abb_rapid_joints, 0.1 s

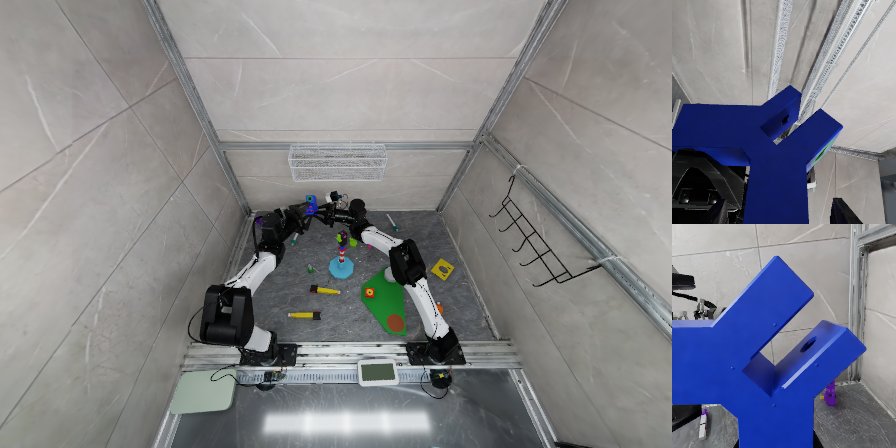R joints 32 145 118 38 -52 15, 494 150 264, 11 99 11, 99 -10 -10, 28. L joints -7 85 55 28 30 -99, 450 170 320, 81 -59 -3, 13 14 98, 56. Camera -122 65 910, 65 -1 -76, -1 -100 0
T_ROB_R: MoveAbsJ [31.5,144.5,117.7,37.7,-52.1,15.0], vmax, fine, tool0;
T_ROB_R: g_MoveTo 28.1;
T_ROB_L: MoveAbsJ [-6.6,85.2,55.0,28.2,29.8,-99.1], vmax, fine, tool0;
T_ROB_L: g_MoveTo 55.8;

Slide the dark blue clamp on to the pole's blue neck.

T_ROB_R: g_MoveTo 0.0;
T_ROB_L: MoveAbsJ [-7.0,85.7,55.2,28.9,29.3,-98.8], vmax, fine, tool0;
T_ROB_L: g_MoveTo 55.5;
